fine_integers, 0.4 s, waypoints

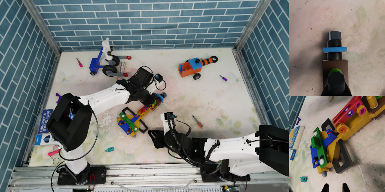R 164 2 72, 57 64 -52, 26 -73 -63, 18. L 331 -7 82, 29 -44 -85, -74 -67 9, 17. Camera -100 31 833, 51 0 -86, -2 -100 -1
16444,151,7176,-22384,-320,-8487,1798,33106,-706,8220,25351,-10863,6624,1651

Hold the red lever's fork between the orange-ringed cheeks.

16474,214,7284,-22378,-440,-8459,1696,32965,-792,7726,25772,-11656,7388,72
